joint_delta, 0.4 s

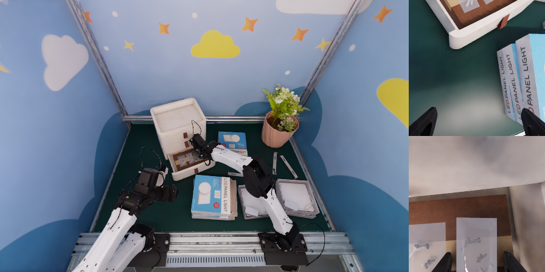R joints 45 136 115 -38 13 22, 441 75 66, 52 18 -84, 33 -94 0, 53. L joints -18 41 38 -51 10 -14, 188 215 149, 49 -33 -81, -20 -94 26, 92. Camera -127 59 897, 65 -1 -76, 0 -100 1

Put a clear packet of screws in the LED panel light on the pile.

R500500496504505500499 L500500500500500500501
